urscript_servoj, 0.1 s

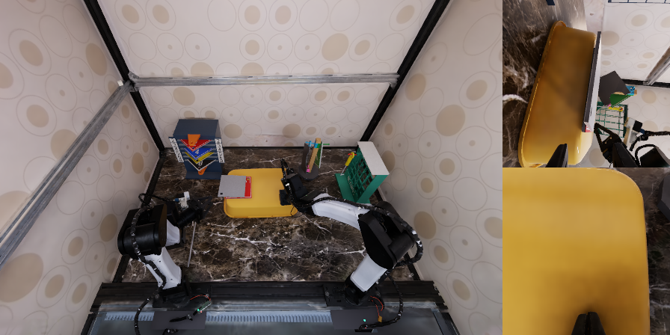R joints 34 98 57 -10 18 21, 384 -105 84, 67 9 -74, 12 -99 -2, 0. L joints 12 101 17 68 54 -78, 343 238 89, 71 -68 -17, 15 -9 98, 37. Camera -123 54 879, 64 0 -77, -1 -100 -1
servoj([0.6005, 1.7050, 0.9998, -0.1718, 0.3072, 0.3673]) # right
rq_move(255) # right
servoj([0.2101, 1.7649, 0.2973, 1.1822, 0.9493, -1.3695]) # left
rq_move(158) # left

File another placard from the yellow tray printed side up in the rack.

servoj([0.6015, 1.7069, 0.9891, -0.1912, 0.3007, 0.3722]) # right
servoj([0.1711, 1.9648, 0.3364, 1.4894, 0.9730, -1.4486]) # left
rq_move(155) # left
